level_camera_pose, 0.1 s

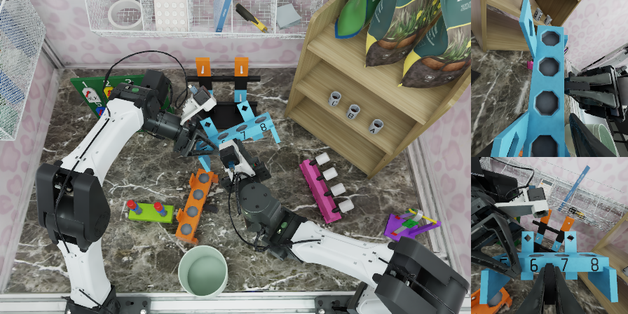R 6 673 323, -25 12 96, 91 -30 28, 13. L -47 702 345, 89 40 -20, 9 -60 -79, 60. Camera 896, 0 91 40, 100 -1 0
R502668331475512596591470528013 L488675336589540480509440421060

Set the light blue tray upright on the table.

R501668331474512596591470528000 L489676337589540479509439421060
